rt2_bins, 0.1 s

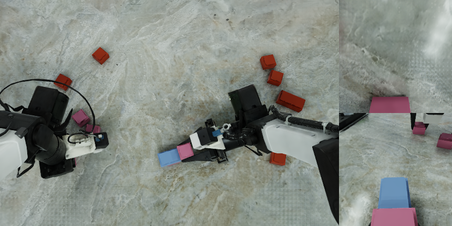R 270 -39 36, -23 93 -30, 97 24 -1, 31. L 266 246 25, -4 2 -100, -97 -23 4, 30. Camera 152 2 742, 29 -1 -96, -4 -100 0

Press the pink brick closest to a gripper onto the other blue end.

0 128 128 128 128 128 128 255 128 122 135 129 128 147 255
